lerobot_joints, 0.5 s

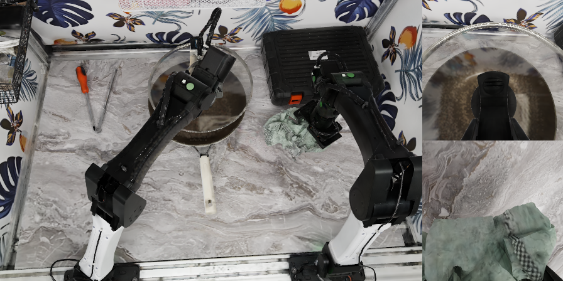R joints 2 110 94 -75 0 63, 359 -295 116, -2 0 -100, -88 -48 2, 81. L joints -38 129 134 -58 -26 -33, 485 15 221, 69 2 -73, 5 -100 2, 31. Camera 13 16 917, 39 -3 -92, -5 -100 1
{"right_j1.pos": 2.0, "right_j2.pos": 109.7, "right_j3.pos": 94.1, "right_j4.pos": -75.0, "right_j5.pos": 0.2, "right_j6.pos": 62.6, "right_grip.pos": 87, "left_j1.pos": -38.4, "left_j2.pos": 129.2, "left_j3.pos": 133.8, "left_j4.pos": -58.4, "left_j5.pos": -25.8, "left_j6.pos": -33.3, "left_grip.pos": 34}

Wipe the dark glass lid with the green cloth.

{"right_j1.pos": 2.0, "right_j2.pos": 109.3, "right_j3.pos": 94.0, "right_j4.pos": -74.6, "right_j5.pos": 0.1, "right_j6.pos": 62.6, "right_grip.pos": 53, "left_j1.pos": -38.3, "left_j2.pos": 128.6, "left_j3.pos": 133.4, "left_j4.pos": -57.5, "left_j5.pos": -25.5, "left_j6.pos": -32.9, "left_grip.pos": 0}
